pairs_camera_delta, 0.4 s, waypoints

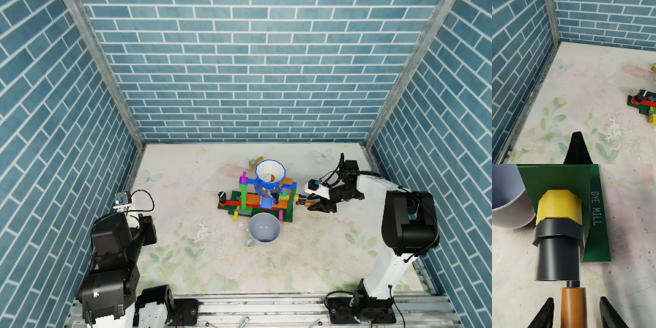R 249 151 939, -71 37 60, 13 -77 62, 43. L -289 146 664, -19 -32 93, 98 -16 14, 0. Camera 903, 1 -64 -77

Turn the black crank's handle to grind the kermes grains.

R: position x=-1 y=+6 z=+2 rotation rx=-0.8 ry=+0.5 rz=+0.1 grip=+1
